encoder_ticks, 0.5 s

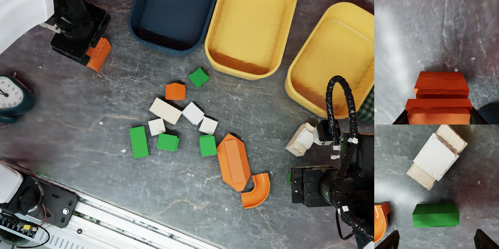R joints 18 79 50 -50 0 -7, 247 -225 71, 18 4 -98, 42 -91 4, 79. L joints -2 106 78 -63 0 -89, 331 291 68, -2 1 -100, 100 -7 -2, 62. Camera 154 22 743, 14 4 -99, 36 -93 2
2253,2951,2614,1484,2045,1970,79,2027,3249,2934,1332,2049,1040,62

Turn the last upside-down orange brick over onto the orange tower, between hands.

2253,2951,2614,1484,2045,1970,79,2030,3254,2927,1349,2049,1049,22
